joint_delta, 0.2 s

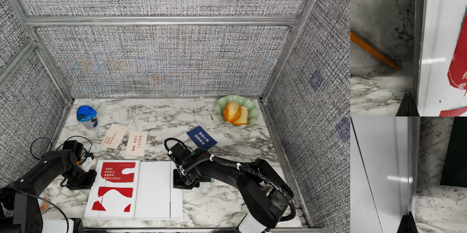R joints 44 94 55 -43 -10 45, 196 -76 42, -1 21 -98, -1 -98 -21, 0. L joints 7 79 42 -54 8 6, 195 302 42, -1 -15 -99, 1 -99 15, 0. Camera -124 -53 888, 64 0 -77, 0 -100 0

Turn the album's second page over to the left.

R453419453541399470500
